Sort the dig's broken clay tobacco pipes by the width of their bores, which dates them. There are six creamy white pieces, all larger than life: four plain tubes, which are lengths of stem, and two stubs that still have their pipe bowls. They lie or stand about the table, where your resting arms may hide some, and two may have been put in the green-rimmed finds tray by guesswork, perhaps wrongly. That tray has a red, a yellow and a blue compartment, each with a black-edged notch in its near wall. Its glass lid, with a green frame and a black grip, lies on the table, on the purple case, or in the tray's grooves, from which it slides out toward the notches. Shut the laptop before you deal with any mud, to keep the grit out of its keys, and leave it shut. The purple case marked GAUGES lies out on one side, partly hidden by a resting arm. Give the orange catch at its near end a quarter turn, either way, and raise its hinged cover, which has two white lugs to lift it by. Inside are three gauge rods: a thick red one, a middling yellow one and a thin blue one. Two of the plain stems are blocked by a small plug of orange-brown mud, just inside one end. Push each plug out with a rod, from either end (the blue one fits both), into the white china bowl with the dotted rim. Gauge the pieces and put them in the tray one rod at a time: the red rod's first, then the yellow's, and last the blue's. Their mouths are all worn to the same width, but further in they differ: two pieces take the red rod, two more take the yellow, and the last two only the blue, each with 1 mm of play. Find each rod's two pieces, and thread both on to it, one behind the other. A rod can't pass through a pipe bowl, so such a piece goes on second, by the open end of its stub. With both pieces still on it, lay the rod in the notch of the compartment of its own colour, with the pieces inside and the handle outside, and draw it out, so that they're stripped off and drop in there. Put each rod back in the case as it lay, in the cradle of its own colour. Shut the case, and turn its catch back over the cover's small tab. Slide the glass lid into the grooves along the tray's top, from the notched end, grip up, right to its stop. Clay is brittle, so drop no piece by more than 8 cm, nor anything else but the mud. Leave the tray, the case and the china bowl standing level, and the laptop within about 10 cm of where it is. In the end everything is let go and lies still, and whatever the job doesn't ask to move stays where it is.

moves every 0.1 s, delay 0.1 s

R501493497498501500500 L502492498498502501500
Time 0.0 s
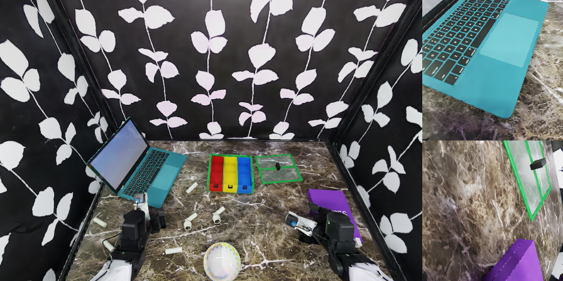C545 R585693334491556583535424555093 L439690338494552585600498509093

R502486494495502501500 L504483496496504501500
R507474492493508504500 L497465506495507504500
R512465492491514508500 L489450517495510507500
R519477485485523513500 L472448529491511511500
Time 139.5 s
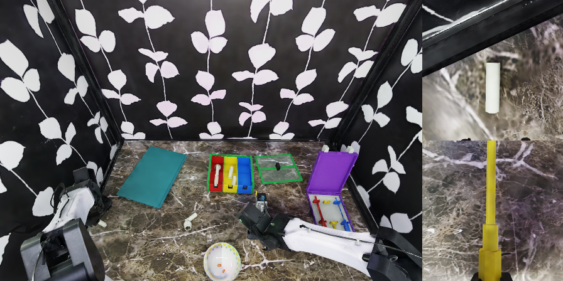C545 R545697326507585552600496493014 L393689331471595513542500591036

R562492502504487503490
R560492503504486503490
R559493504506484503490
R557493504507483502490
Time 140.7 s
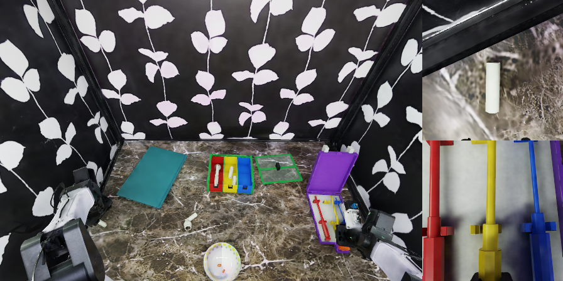C545 R617703323507583556599499488014 L393689331471595513542500591036

R495490512508494501490
R493490510507494501490
R493492508506495502490
R493492507506495502490
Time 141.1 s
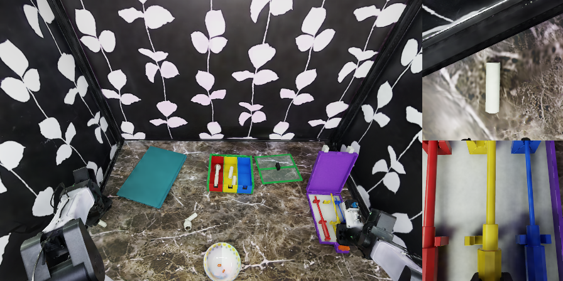C545 R618702325507581559599498490014 L393689331471595513542500591036

R494493506505496502490
R495495504503497502490
R497496503
R499497502
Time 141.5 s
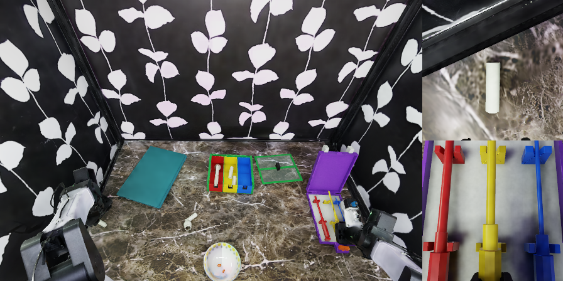C545 R616701326503579562600501494014 L393689331471595513542500591036

R501498501
R501498501
R501499500
R501499500
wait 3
R502503501500501499490
R502506501501501499490
R502511500
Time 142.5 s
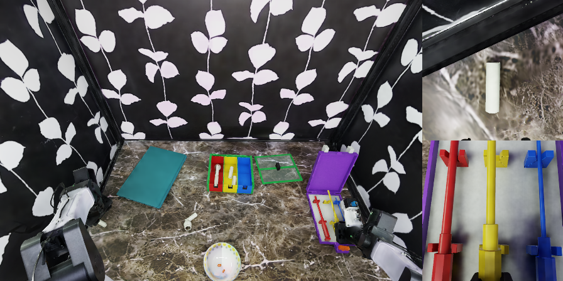C545 R616701327503578563600501494014 L393689331471595513542500591036

R500517498499501500490
R499517496
R500512497
R500507496
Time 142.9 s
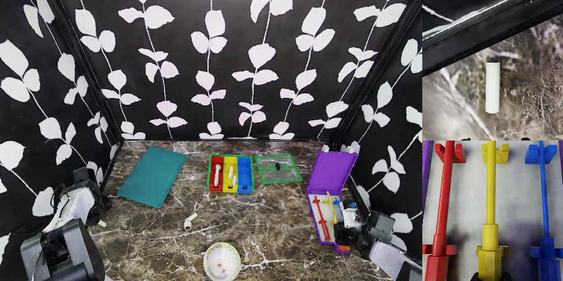C545 R616703327503578563600501494014 L393689331471595513542500591036

R499506494
R499507491
R499506490
R499505490
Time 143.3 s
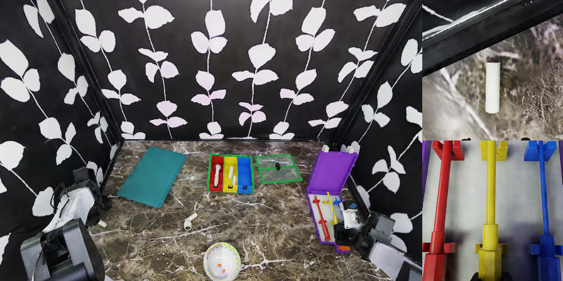C545 R616704326504577563600501493014 L393689331471595513542500591036

R498505489
R497506491
R495507492
R495509492494499502490
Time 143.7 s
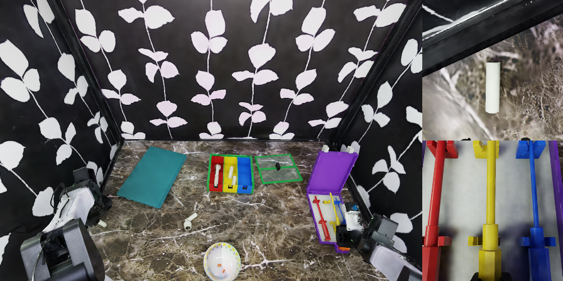C545 R618703325506577564600499492014 L393690331471595513542500591036

R495511491490500502490
R496511493488500502490
R499510495487501501490
R499510496487501501490
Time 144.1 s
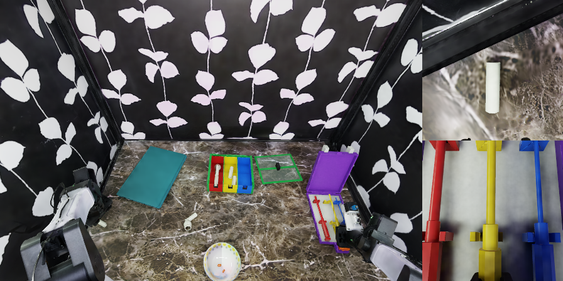C545 R617704324504580560600500493014 L393690331471595513542500591036

R499509497488501501490
R498509497491501501490
R498511497494501501490
R498510496495501501490
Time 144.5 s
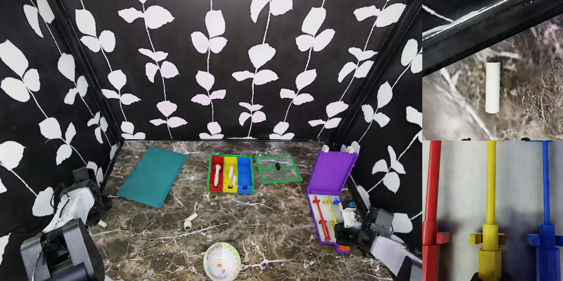C545 R617705324503584554600500494014 L393690331471595513542500591036

R499508497496501501490
R499506497497501500490
R499506497497501500490
R499506497497501500490
R499506497497501500490
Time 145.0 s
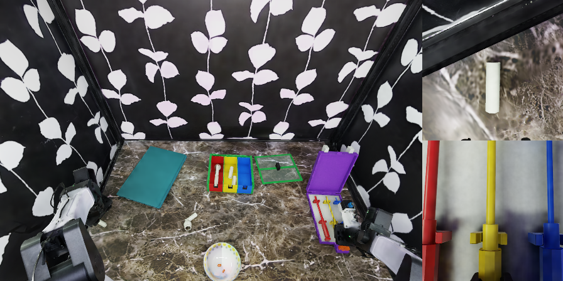C545 R617706324503585553600500494014 L393690331471595513542500591036

R499505497497501501490
R499504497
R499503497
R499503497
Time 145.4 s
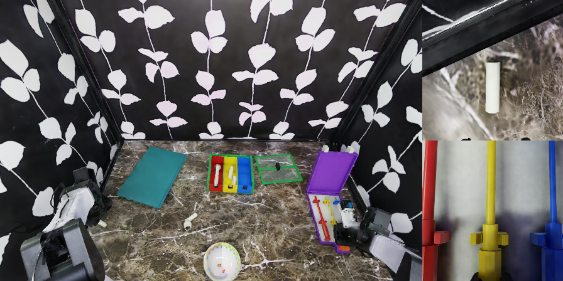C545 R616707324503585552600500493014 L393690331471595513542500591036

R499503497
R499503497
R499502497
R499502498
R499502498
R499502498
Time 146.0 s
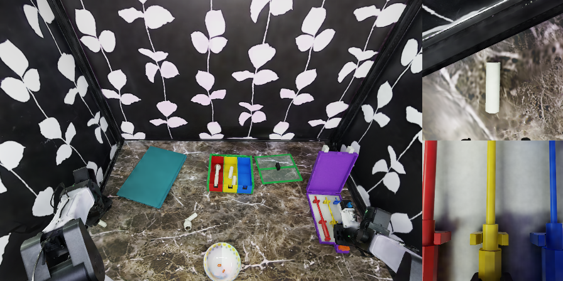C545 R616707324503586552600501493014 L393690331471595513542500591036

R499502498
R499502498
R499502498499500500514
R499502498499500500512
R499502498499500500511
R500498501
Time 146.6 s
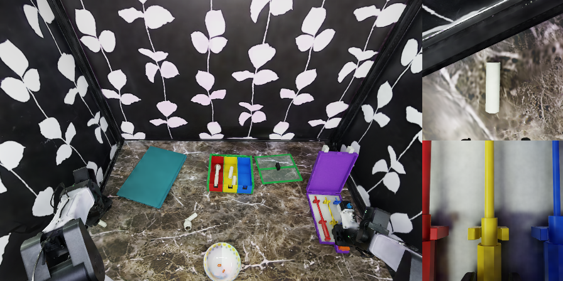C545 R616708323503587549600501492026 L393690331471595513542500591036

R500497502
R500497502
R500497502
R500497502
R500497502
R501498502
R499490500501499500500
R498483498499500501500
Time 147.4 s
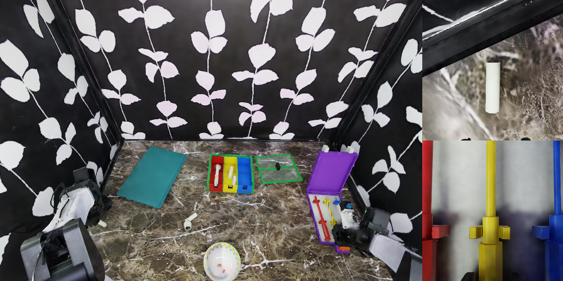C545 R616707323503587549600501493026 L393690331471595513542500591036

R497473498499498501500
R498467500499497501500
R509464497499496501500
R519465490498495501500
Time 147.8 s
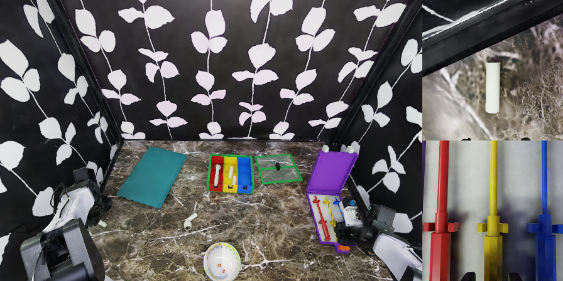C545 R616700323503586550600500494026 L393690331471595513542500591036

R528472487498498502500
R528477487498501502500
R514487492498499503500
R504494496498498504500
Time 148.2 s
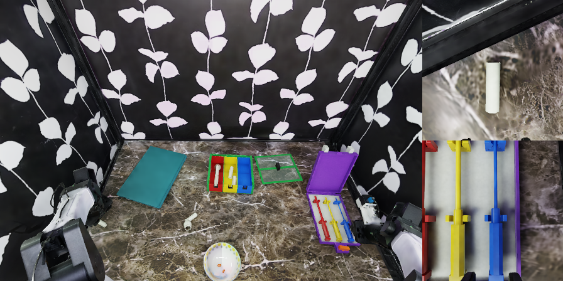C545 R626691320506587550600498491026 L393690331471595513542500591036

R498499499499497504500
R498498501500497503500
R499497503501498502500
R500496503
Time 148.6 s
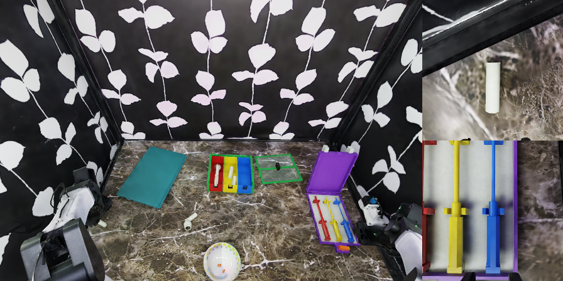C545 R626691318504588548600500492026 L393690331471595513542500591036

R501496503
R501497502
hold
hold
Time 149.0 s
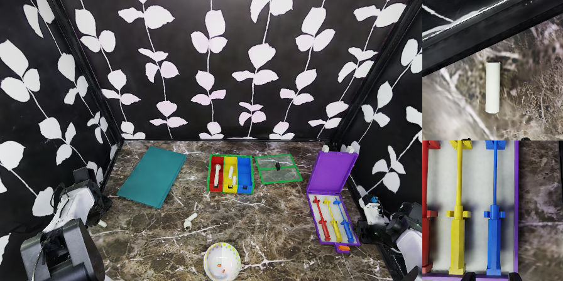C545 R626690319502587549600501493026 L393690331471595513542500591036

hold
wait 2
R503510509501501499500 L495508503501502501500
R507519518503501498500 L489516507502504502500
R506529520503501498500 L485528510503504502500
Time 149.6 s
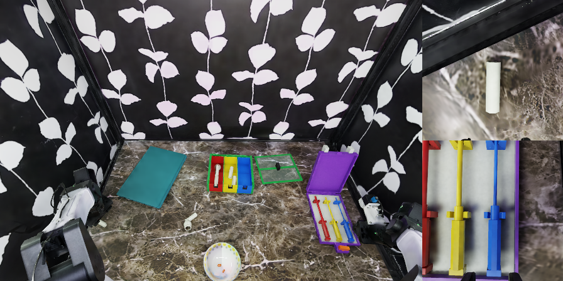C545 R626691320502587549600502493026 L392691331471595513542500591036

R503534518503501497500 L481534512504503502500
R501530511503501497500 L485532511504502502500
R502524507503501497500 L489527511505501503500
R503520504502502497500 L492518510505501503500
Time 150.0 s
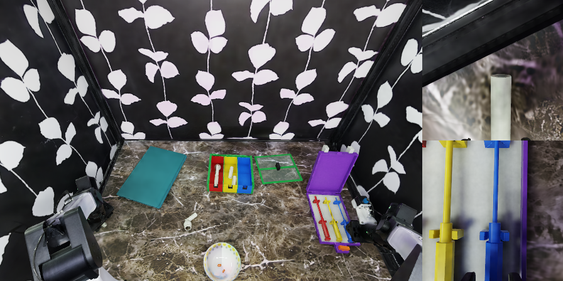C545 R626701324501587550600503494026 L390703330472595511544502590036

R502520501501501498500 L494514508504501502500
R500516500 L494506508504501502500
R500510499 L495502507504500502500
R500505500 L495499506503500501500
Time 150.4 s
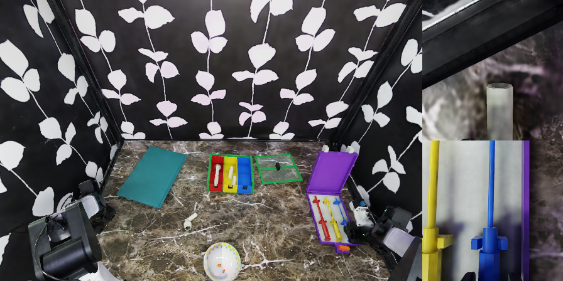C545 R627705325501586551600502494026 L389708331472595513545501589036

R499504499 L495499506
R498505498 L496498505
R498505497 L496498505
R498505497 L496498505
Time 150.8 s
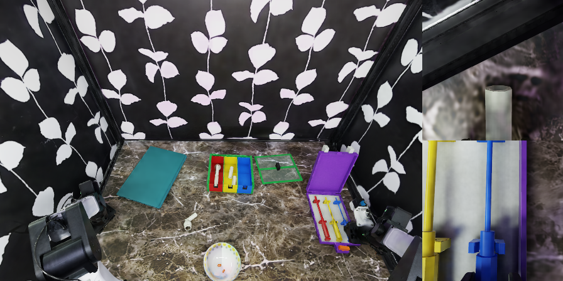C545 R627706325502586552600501494026 L389708331471595513545501589036

R499503498 L496498504
L497498504
L498498503
L499498503
